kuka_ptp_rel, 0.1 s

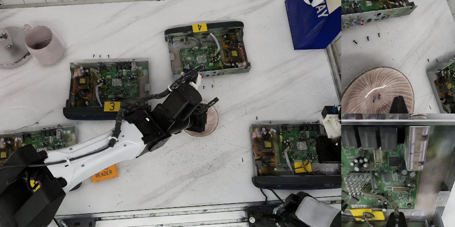R joints -38 78 42 -54 0 -34, 154 -426 45, -1 0 -100, -7 -100 0, 4. L joints -54 106 68 -7 2 -39, 285 -99 105, 38 -59 -71, -38 -80 47, 0. Camera 39 -1 833, 32 -2 -95, -7 -100 0

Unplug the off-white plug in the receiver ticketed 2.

R: PTP_REL {A1 0.00, A2 0.10, A3 -0.31, A4 0.42, A5 0.00, A6 0.00}
R: GRIP(0.0)
L: PTP_REL {A1 2.68, A2 -0.18, A3 1.50, A4 -4.49, A5 0.66, A6 1.69}
